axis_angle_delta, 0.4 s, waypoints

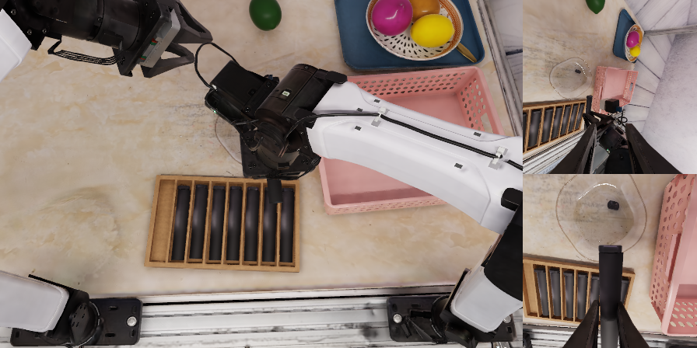R 239 -12 114, 16 4 -99, 10 -100 -2, 20. L 342 97 279, 25 -69 -68, 25 -63 73, 33. Camera -5 16 710, 36 -2 -93, -1 -100 1

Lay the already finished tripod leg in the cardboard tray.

right position: -4.6 15.0 -1.4; rotation: 0.30 -0.23 -0.93 8.2; gripper: 0.0
left position: 0.0 0.0 0.0; gripper: 3.3
